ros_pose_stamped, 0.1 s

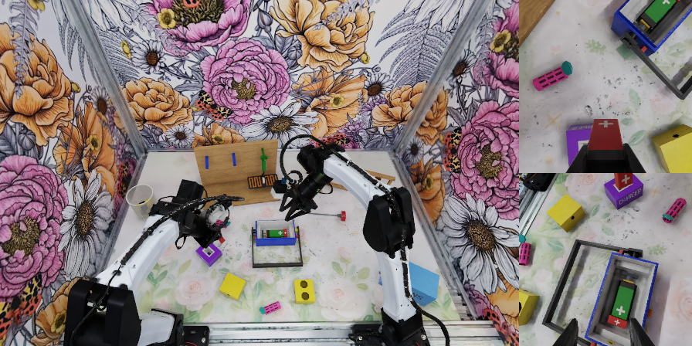R 323 -24 150, -35 61 -71, 93 33 -18, 39. L 264 195 128, 26 -35 -90, -72 -69 6, 26. Camera -134 67 880, 65 -1 -76, -1 -100 0
right_pose: {position: {x: 0.3228, y: -0.0243, z: 0.1498}, orientation: {x: -0.562, y: -0.736, z: -0.146, w: 0.350}}
right_gripper: {position: 0.0390}
left_pose: {position: {x: 0.2644, y: 0.1953, z: 0.1275}, orientation: {x: 0.898, y: -0.377, z: 0.195, w: 0.115}}
left_gripper: {position: 0.0259}

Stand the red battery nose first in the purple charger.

right_pose: {position: {x: 0.3227, y: -0.0241, z: 0.1500}, orientation: {x: -0.561, y: -0.735, z: -0.146, w: 0.350}}
right_gripper: {position: 0.0403}
left_pose: {position: {x: 0.2539, y: 0.2199, z: 0.1270}, orientation: {x: 0.916, y: -0.370, z: 0.141, w: 0.064}}
left_gripper: {position: 0.0147}
